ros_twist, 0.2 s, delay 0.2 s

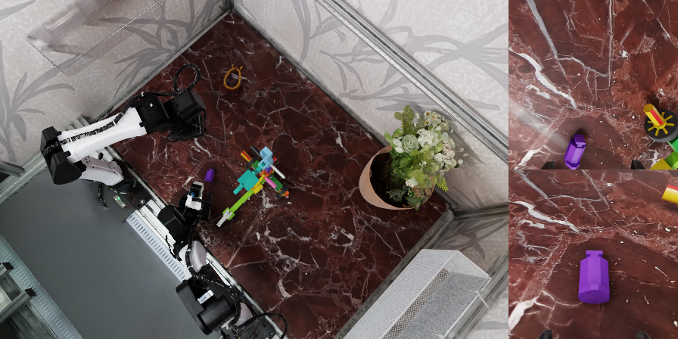R 172 90 42, 75 43 -50, 49 -87 -1, 50. L 288 216 163, 28 -10 -95, 75 -60 28, 45. Camera 179 -152 1166, 15 15 -98, 71 -70 0

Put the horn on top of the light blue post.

right_twist: {linear: {x: 0.045, y: 0.028, z: -0.028}, angular: {x: 0.00, y: -0.03, z: -0.03}}
right_gripper: {position: 0.050}
left_twist: {linear: {x: 0.000, y: 0.000, z: 0.000}, angular: {x: 0.00, y: 0.00, z: 0.00}}
left_gripper: {position: 0.046}
